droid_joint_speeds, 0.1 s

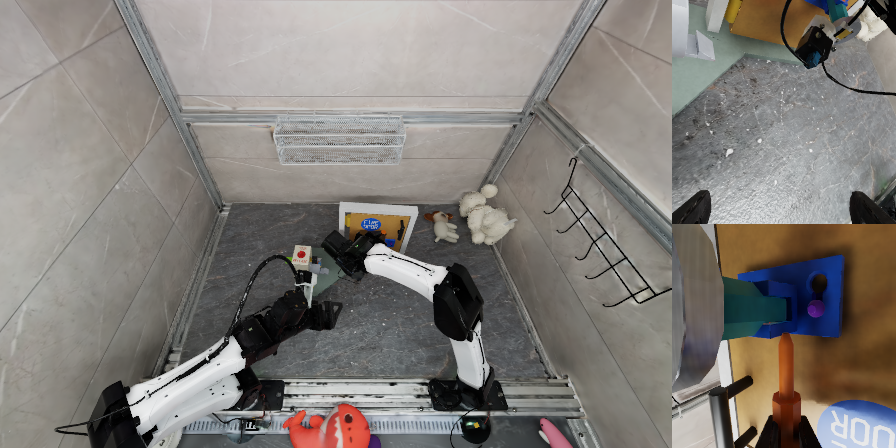R joints 50 119 99 -55 75 -103, 404 -86 219, 77 -59 -24, 61 79 3, 14. L joints -49 48 28 -15 -2 -40, 195 87 163, 56 -60 -57, -31 -79 53, 83. Camera -120 63 901, 64 0 -77, 0 -100 0

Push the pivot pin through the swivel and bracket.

[-0.03, -0.01, -0.01, -0.02, 0.00, -0.01, 1.00, 0.00, 0.00, 0.00, 0.00, 0.00, 0.00, 0.10]
